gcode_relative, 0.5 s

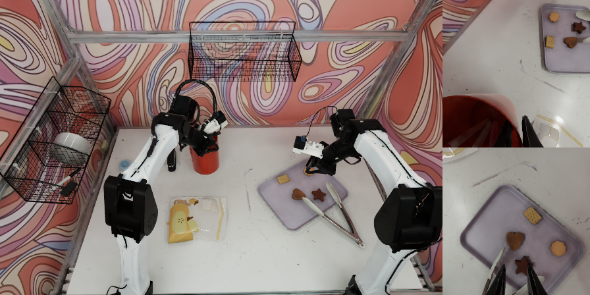R 382 -227 177, 15 39 -91, 93 -36 0, 24. L 457 91 208, 28 -58 -77, -86 -50 7, 13. Camera -109 71 890, 64 0 -77, -1 -100 -1

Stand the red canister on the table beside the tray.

T1 G91 G1 X0.0 Y0.0 Z0.0 A0.2 B0.0 C0.0 S23.5
T2 G91 G1 X-59.4 Y-36.2 Z6.5 A0.1 B-0.1 C-10.5 S0.0
